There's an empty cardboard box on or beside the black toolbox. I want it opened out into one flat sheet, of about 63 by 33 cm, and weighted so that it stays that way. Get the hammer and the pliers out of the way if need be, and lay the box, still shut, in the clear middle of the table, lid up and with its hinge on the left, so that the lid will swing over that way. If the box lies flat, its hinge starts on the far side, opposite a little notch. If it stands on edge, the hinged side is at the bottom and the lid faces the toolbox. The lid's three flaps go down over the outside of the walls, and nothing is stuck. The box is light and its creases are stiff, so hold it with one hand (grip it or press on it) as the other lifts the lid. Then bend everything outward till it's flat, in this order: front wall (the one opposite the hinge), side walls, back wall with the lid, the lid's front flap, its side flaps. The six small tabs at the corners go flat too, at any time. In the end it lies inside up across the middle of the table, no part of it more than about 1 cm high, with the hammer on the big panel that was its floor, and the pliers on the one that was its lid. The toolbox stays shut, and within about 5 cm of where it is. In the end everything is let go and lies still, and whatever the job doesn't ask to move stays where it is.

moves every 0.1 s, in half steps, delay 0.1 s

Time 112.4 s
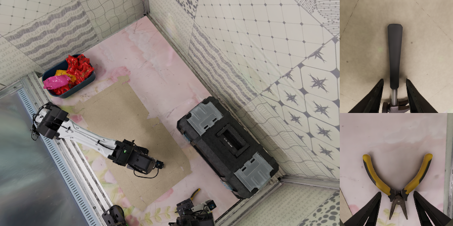C575 R524734207519598510547500412068 L469734259519598493473499404048

R497504497
hold
hold
R500500500500500500460
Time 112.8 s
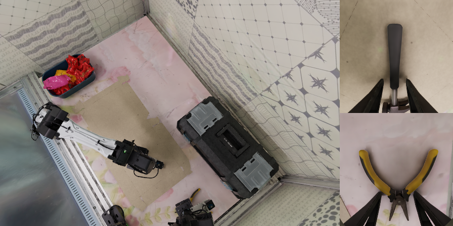C575 R523735206518598509547500412068 L469734259519598493473499404048

R500500500500500500460
R500500500500500500468
R501498501503500500477
R503496503501500499477
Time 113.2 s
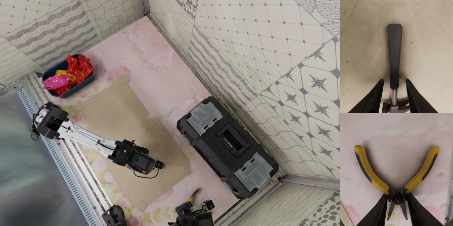C575 R523735206517598508547499412041 L469734259519598493473499404048

R503496503501500499477
R501498501
R501498501
R501498501
hold
hold
R501498501
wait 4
R500468503 L496466502
R499440504 L490430505
R497412506 L488396505
R503392508 L489364503
